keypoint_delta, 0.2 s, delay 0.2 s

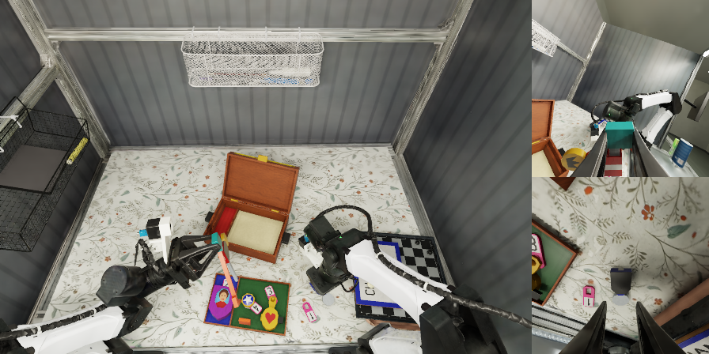R 152 822 307, -4 100 8, 85 -1 52, 40. L -112 588 301, 87 -37 33, 15 -43 -89, 31. Camera 882, 0 77 63, 100 0 0

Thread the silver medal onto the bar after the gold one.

R502514499488499495507500506 L500500500495513528505487472
